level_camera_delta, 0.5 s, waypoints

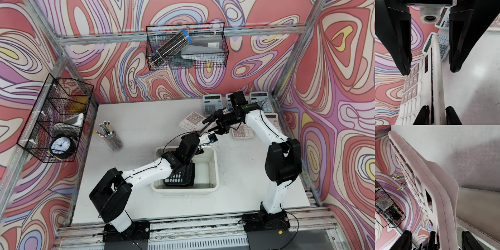R 76 794 530, -83 55 4, 47 75 -48, 47. L 32 801 488, 35 40 85, 46 71 -53, 16. Camera 997, -2 83 56, 100 2 0

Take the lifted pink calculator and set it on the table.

R498504497498499500453 L499499501500500500484
